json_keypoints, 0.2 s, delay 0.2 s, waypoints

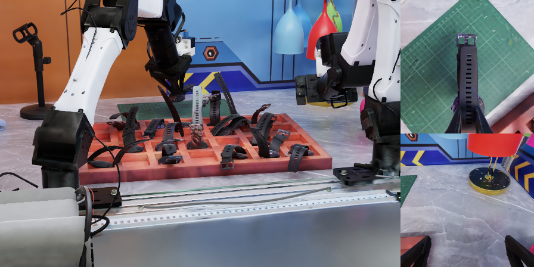R 374 -317 82, 91 -15 -40, -14 -99 4, 96. L 507 11 78, 35 -30 -89, -67 -74 -1, 19. Camera -1071 299 471, 93 -21 -30, -22 -98 0
{"right": {"points": [265.6, -299.8, 129.5, 382.5, -259.7, 79.4, 365.9, -374.8, 83.9]}, "left": {"points": [465.2, 46.5, 184.5, 493.7, -3.9, 77.6, 519.8, 25.2, 78.0]}}

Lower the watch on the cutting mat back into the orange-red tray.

{"right": {"points": [265.6, -299.8, 129.6, 382.6, -260.0, 79.5, 365.8, -375.1, 84.1]}, "left": {"points": [409.9, 36.3, 269.8, 439.0, -11.8, 162.4, 462.0, 13.8, 162.7]}}
